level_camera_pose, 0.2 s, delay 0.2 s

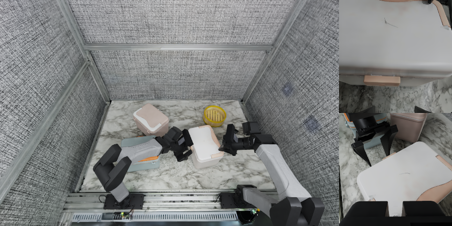R 279 732 341, -70 66 27, 36 0 93, 0. L 87 817 354, 73 68 12, 23 -8 -97, 67. Camera 900, 0 77 63, 100 0 0
R570683335430566527536500593000 L522704338573568512523492403067

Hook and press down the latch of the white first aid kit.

R571686334433570524536502593000 L523695343577561518524499403015
